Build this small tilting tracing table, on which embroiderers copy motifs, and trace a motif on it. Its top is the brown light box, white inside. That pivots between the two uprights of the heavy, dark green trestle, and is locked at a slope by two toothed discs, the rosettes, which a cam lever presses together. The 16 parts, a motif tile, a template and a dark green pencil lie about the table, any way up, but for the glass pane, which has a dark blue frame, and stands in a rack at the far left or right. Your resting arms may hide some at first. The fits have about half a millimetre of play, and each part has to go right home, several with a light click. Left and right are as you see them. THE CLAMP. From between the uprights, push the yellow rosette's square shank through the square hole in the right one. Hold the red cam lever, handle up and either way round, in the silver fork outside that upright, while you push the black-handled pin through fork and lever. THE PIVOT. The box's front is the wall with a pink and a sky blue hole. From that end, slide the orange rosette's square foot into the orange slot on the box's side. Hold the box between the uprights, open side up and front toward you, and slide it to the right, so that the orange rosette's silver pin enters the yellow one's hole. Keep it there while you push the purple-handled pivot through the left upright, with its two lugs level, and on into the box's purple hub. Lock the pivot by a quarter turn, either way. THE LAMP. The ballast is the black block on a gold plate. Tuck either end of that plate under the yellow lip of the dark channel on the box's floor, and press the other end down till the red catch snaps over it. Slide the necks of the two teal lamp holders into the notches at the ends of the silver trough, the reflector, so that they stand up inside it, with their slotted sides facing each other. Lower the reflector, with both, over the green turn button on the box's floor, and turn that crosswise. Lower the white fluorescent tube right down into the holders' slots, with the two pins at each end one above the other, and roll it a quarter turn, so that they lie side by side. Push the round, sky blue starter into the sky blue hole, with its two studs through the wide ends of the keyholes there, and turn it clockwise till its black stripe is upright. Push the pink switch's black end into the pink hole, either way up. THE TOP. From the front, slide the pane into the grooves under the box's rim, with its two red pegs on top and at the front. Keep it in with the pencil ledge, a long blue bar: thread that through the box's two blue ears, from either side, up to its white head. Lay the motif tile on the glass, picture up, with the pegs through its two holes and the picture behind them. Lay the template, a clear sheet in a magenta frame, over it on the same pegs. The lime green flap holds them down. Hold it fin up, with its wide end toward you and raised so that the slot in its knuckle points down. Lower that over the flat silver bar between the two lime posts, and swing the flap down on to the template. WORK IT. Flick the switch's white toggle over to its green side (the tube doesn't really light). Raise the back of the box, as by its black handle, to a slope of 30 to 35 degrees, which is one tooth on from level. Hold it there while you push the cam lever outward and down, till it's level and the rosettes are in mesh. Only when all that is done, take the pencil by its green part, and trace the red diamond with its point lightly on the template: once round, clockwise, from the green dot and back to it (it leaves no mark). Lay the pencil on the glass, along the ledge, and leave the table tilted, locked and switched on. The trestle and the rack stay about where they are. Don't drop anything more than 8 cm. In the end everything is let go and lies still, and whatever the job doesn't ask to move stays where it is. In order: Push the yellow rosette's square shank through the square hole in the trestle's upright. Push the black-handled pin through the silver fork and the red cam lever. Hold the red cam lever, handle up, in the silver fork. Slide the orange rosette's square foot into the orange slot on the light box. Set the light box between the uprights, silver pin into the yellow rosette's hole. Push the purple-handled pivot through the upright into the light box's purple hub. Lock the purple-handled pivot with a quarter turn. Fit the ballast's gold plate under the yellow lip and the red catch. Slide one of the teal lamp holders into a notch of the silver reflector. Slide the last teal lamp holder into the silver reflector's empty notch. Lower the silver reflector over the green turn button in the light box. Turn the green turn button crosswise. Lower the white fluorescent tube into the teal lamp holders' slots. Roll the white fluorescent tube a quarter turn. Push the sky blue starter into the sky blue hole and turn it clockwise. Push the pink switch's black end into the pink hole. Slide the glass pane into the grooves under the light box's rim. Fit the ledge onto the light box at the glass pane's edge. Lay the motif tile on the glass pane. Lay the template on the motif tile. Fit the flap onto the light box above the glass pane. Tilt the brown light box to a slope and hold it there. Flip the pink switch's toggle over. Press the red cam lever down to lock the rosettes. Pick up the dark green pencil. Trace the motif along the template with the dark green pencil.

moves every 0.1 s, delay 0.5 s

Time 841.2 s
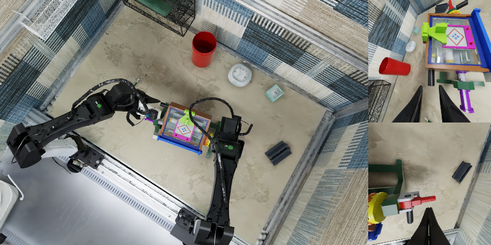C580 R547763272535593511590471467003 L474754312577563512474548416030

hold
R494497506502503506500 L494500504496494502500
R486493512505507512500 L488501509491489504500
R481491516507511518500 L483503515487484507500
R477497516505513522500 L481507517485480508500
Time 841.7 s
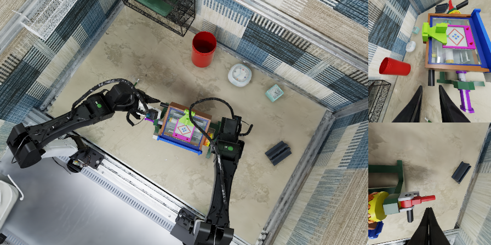C580 R547762272535593513590471466003 L474753312577563512474548416030

R475504513502513525500 L480514517484479510500
R475507512501514526500 L478520517483478511500
R474504512501514526500 L477521518483477512500
R475501513501515526500 L477519518484476511500
R476500513500515527500 L477518517484476511500
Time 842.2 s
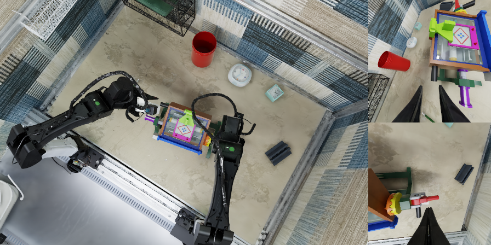C580 R543755277527594520590483459003 L471752315574565514482541411030

R477500513499515528500 L476519516485476511500
R477499512497515528500 L476519516485475511500
R477498512497515528500 L475520516486475511500
R477496511496514528500 L475520516486475511500
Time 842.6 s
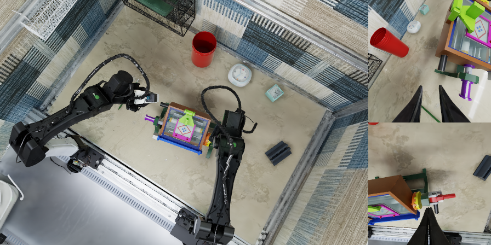C580 R535752281508597524586506449003 L466755321565574518498525403030

R477495510495514528500 L474520516487475511500
R478493511495514529500 L474520515487475511500
R479492511494513529500 L473520515488474512500
R480491511493513529500 L473521515488474512500
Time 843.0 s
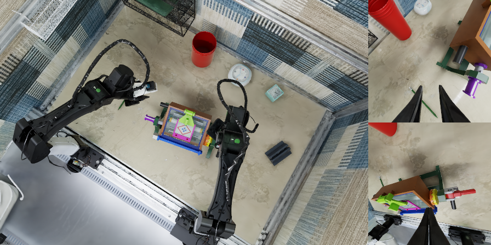C580 R528748286488595528574527438003 L461759327555581519519510402030

R480490511493513529500 L472521514489474512500
R480489510492512530500 L471522514489474513500
R481488509491511530500 L471522513490474513500
R483486510491511530500 L470524513491474513500
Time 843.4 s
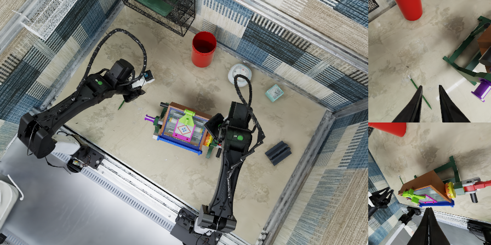C580 R521742290469590531557543430003 L455764333543588520542500409030

R484485509490510531500 L469526512491474514500
R487488508490509528500 L473529510492478513500
R490491507491507524500 L478529508495483511500
R493495506491505520500 L482527505496488509500
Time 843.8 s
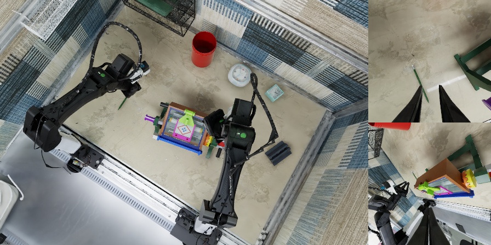C580 R515735293451581533536553423003 L449769338531593518563495423030

R495498506492504517500 L485523503498491508500
R498500506493503514500 L487522503498492507500
R500505505494502511500 L488518500499495506500
R500504505494502511500 L489514499499497506500
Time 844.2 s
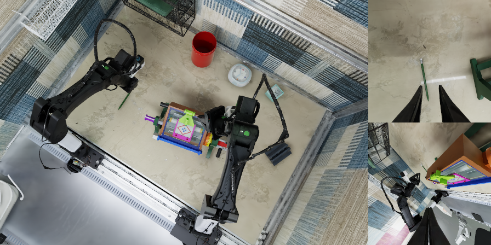C580 R510727295437569535516556419003 L443776343518597515580494440030

R500503506494503512500 L489511497499498506500
R500502507494503513500 L489511496499499506500
R500501507494503514500 L489511496499499506500
R500500508494503514500 L490511496499499506500
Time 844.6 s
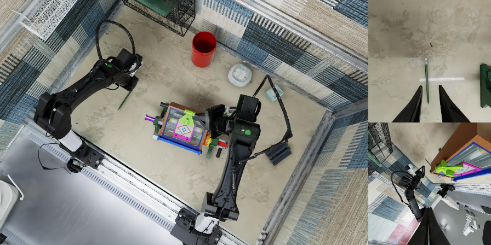C580 R507723296429561535505554416003 L441781345514598514585496448030

R501502508494502512500 L491510496499499505500
R502504507495502510500 L494507497499499503500
R503507506495501508500 L496503498
R504509505496501506500
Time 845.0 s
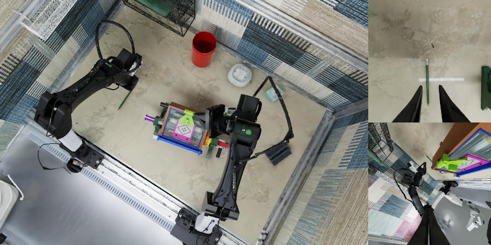C580 R506721296426557535500552415003 L441782345513598515586496448030

R504510505496501505500
R504510505496501505500
R504511505496500504500
R502509504497500503500
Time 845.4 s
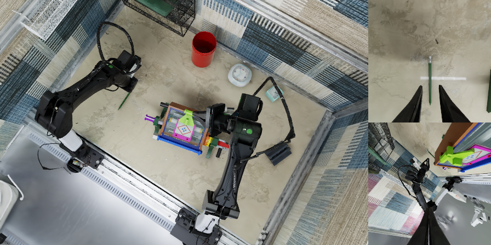C580 R505719297423553535495550414003 L438784344509599514586499449030

R500506502
hold
R499498499
R500497499
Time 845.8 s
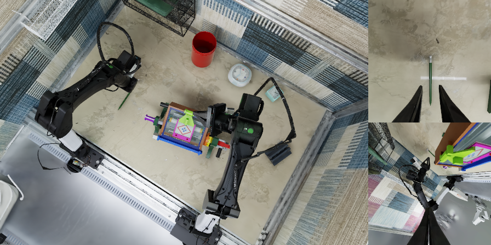C580 R506720298421551535493549413003 L438784344509599514586500449030

R500497499
R500497499
R500497499
R500497499
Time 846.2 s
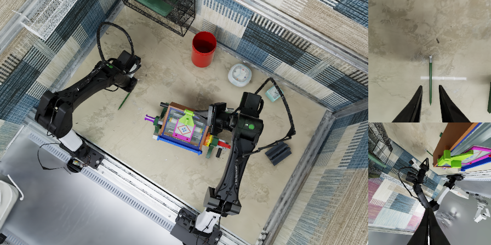C580 R506722298420550533492546411003 L438784344509599514586500450030

R500497499
R500497498
R500497499
R500497499
R500497499
R500497499
R500497499
R500498499
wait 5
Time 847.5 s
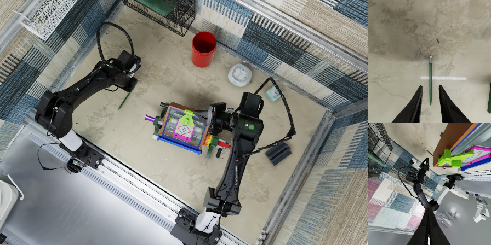C580 R506722298420550534492546412003 L438784344509599514586500450030

L502510501
L503519503
L503522504
L504524506
L504522506
L505520506
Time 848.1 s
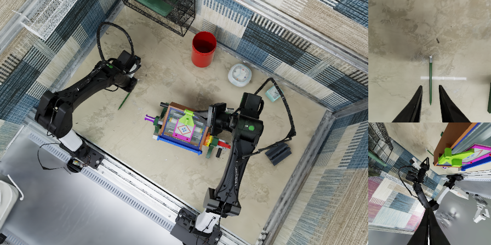C580 R506721298420550534492547412003 L438785344509599514586500450030

L504515505
L504514504
L503514503
L502513502
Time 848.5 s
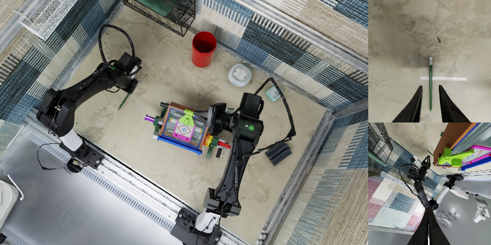C580 R506721298420550534492547412003 L438789344509599514586500450030

L502514502
L502515502
L502514502
L501512501
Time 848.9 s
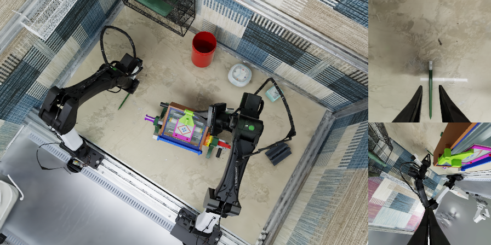C580 R506721298420550534492547412003 L439793345509599514586499450030

L501509501
L501507501
L501507500
L500508500
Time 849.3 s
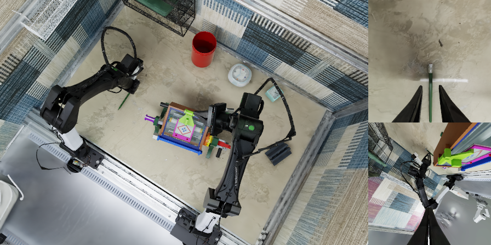C580 R506721298420550534492547412003 L439795346509598515586499450030

L500506500
L500504500
hold
hold
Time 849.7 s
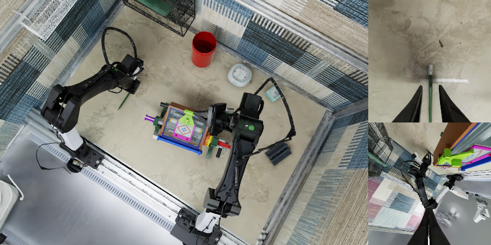C580 R506721298420550534492547412003 L439796346509598515586499450030

L500500500500500500470
L500500500500500500470
L500500500500500500488
hold
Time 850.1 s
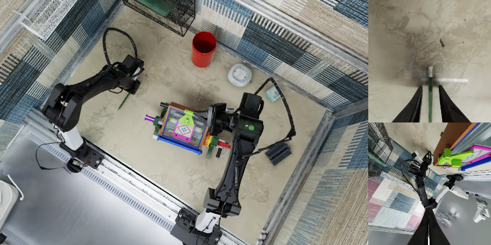C580 R506721298420550534492547412003 L439797346509599514586499450030

hold
hold
hold
hold
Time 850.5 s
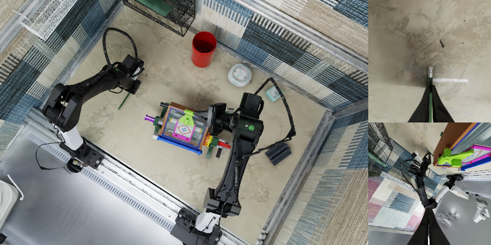C580 R506721298420550534492547412003 L439797346509599514586499450005

hold
hold
L500500500500500500523
L500500500500500500523
L500500500500500500517
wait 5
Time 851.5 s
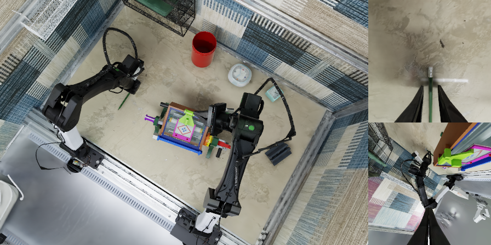C580 R506721298420550534492547412003 L439797346509599514586499450026

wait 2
L498487498
L497473495
L496460493
L497447495
L501452500503500498500
L501466500
L499482498
L499487497
L500487499
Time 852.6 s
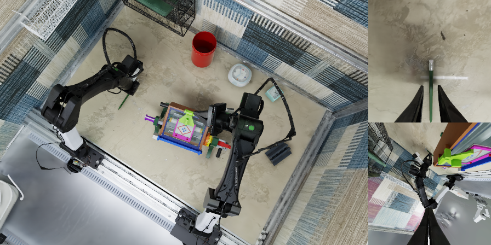C580 R506721298420550534492547412003 L438793344507599512586500450026

L502487501
L503486502
L503488503503500498500
L503491502
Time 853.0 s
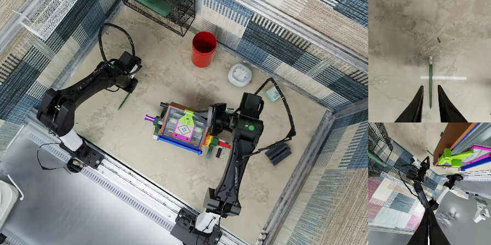C580 R506721298420550534492547412003 L438787344507599512586500450026

L501497500
hold
hold
hold
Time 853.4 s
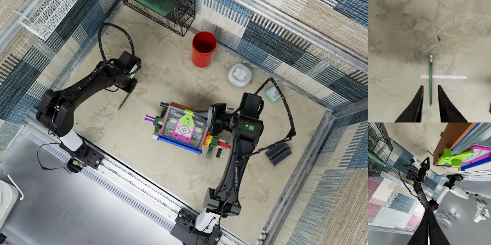C580 R506721298420550534492547412003 L438786344508599512586500450026

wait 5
L501513502
L502522503
L502524503
L502529502
L502529502
L501529502
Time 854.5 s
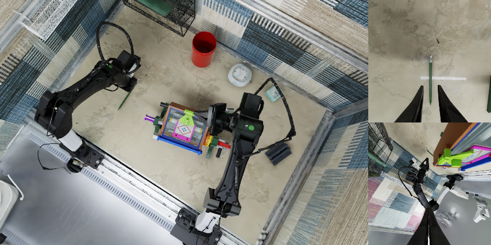C580 R506721298420550534492547412003 L438784344509599514587499450026

L501525501
L501522501
L500521501
L499520500
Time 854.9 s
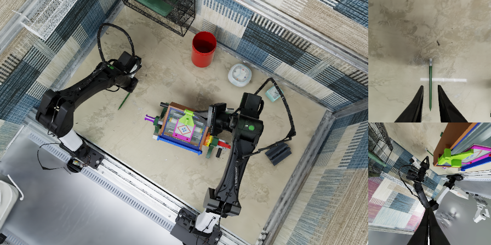C580 R506721298420550534492547412003 L439788345510598515587499450026

L499522499497500502500
L499522498497501502500
L499521498497501502500
L498518498497500502500
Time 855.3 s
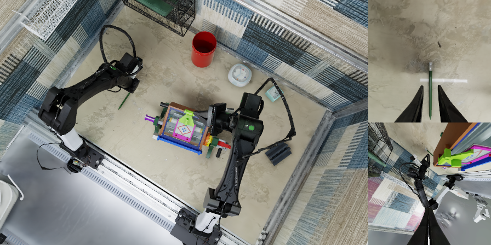C580 R506721298420550534492547412003 L439792346510598516587499450026

L498515497497501502500
L498514497497501502500
L498514497
L498514497
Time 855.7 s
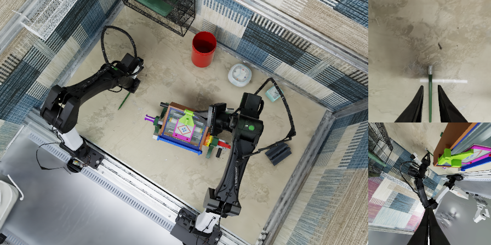C580 R506721298420550534492547412003 L440794347510598516587499450026

L498511497
L498507497
L499502499
hold
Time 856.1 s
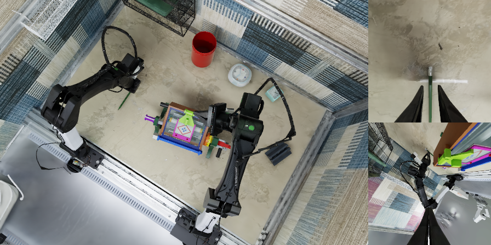C580 R506721298420550534492547412003 L440795347510598515587499450026

hold
hold
L500501500500500500474
L500501500500500500474
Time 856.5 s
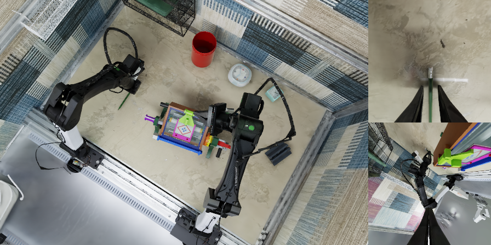C580 R506721298420550534492547412003 L439798346508599513586500450026

L500500500500500500490
L500500500500500500495
L500500500500500500495
L500500500500500500495
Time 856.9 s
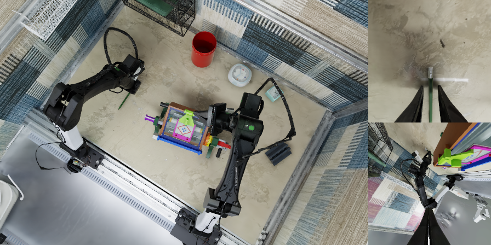C580 R506721298420550534492547412003 L439798346508599513586500449010

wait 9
R495502502500500500521 L501489500
R491505504500500500521 L502478500501500499495
R489506505500500499511 L512467501503504496495
R487501504 L522456503507507492495
R486495503503500499500 L528451505509509489495
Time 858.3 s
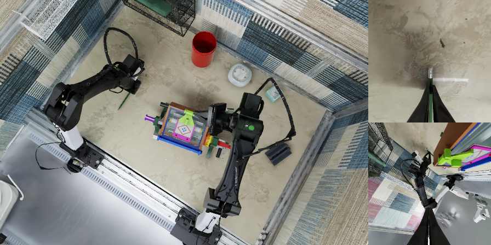C580 R506721298420550534492547412003 L439798346508599513586500449006

R486493501504501499500 L534447504511511486495
R486492501504501499500 L536448503512512485495
R487491501504501499500 L534452502511512486495
R490489501504500499500 L537450502512513485495
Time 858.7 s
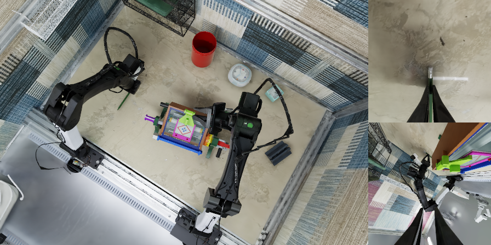C580 R506726300420551533491544411023 L440796346508599512586500448006

R493490500503500499500 L539447503513513484495
R495490498 L536448503513512484495
R495490497 L537444501514513483495
R495490497 L537442499515513482495
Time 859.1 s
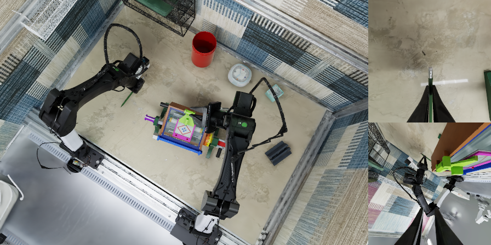C580 R502728301420551533491544411023 L449786345520596519578495438006

R495490497 L535443498514513483495
R495490497 L536441496515513482495
R497491497 L536439495515514482495
R499494499 L533442495515513482495
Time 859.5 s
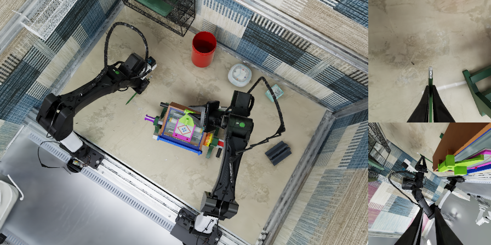C580 R502728301421551534491545411023 L458777344532592523570493429006

R500498500 L533439493515514482495
L533437491516514481495
L530440490515513482495
L531437487516514481495
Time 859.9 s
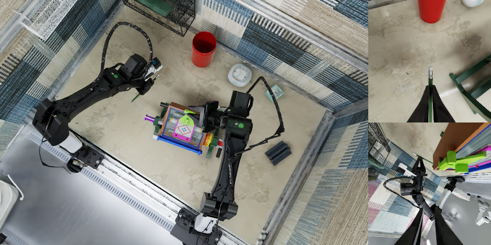C580 R500726301421551534492546412023 L466768342545585526559493420006

L530436485516514480495
L526440486515513482495
L525439483515514481495
L524439480516515481495
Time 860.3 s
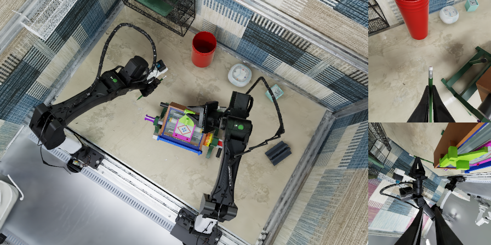C580 R500725300421551534492547412023 L473760339556579527549495413006

L521443481514513482495
L520443477515514481495
L519443474515514480495
L516449477514513483495
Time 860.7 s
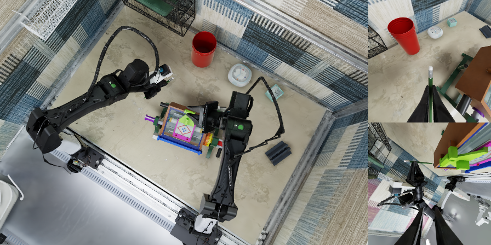C580 R500725300421551534492547412023 L482749334569568526536499407006

L515447473515514482495
L514445471516514480495
L510450475514512482495
L510446470515514481495
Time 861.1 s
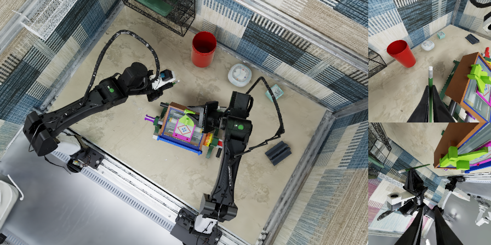C580 R500725301421551534492547412023 L487741328578558524526505403006

L509444468516514480495
L506451472514512482495
L504449468514513480495
L503448467515513479495
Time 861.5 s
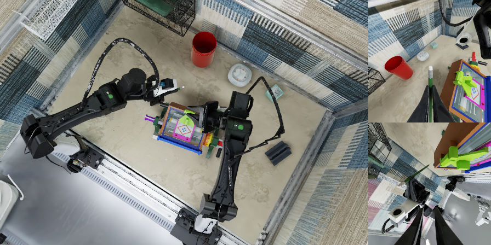C580 R500725301421551534492547412023 L493732319588545517512514402006

L501453471513512481495
L499453470514512481495
L497456473513510482495
L495459473512510482495
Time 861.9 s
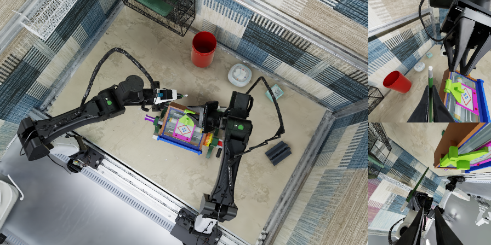C580 R500725301421551534492547412023 L496725311594533511503523403006

L495460475511509483495
L494463482509506485495
L494468484508505486495
L493472484507505487495
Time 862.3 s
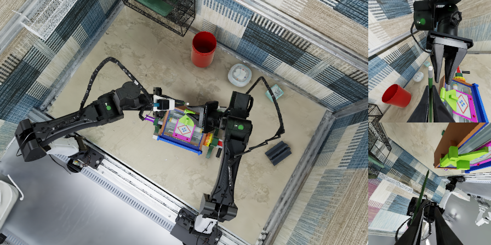C580 R500725301421551534492547412023 L497720305597524504496531405006

L492475484507505488495
L492475485507505488495
L492474485507505488495
L492474485507505487495
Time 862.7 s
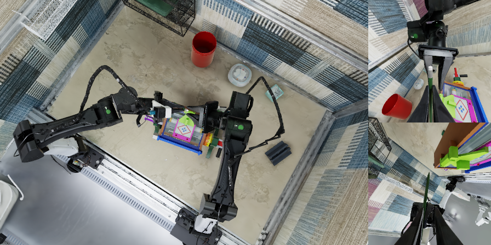C580 R500725301421551534492547412023 L498716300599515499493538408006

L492474487506504488495
L492473490505503489495
L492472492504502490495
L492472493504502491495
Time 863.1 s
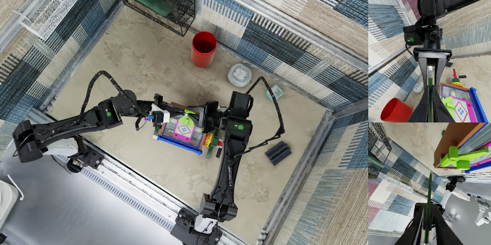C580 R500725301421551534492547412023 L498717296599512495491542410006

L492474493503502492495
L494478494503502493495
L497487496502501496495
L500495499
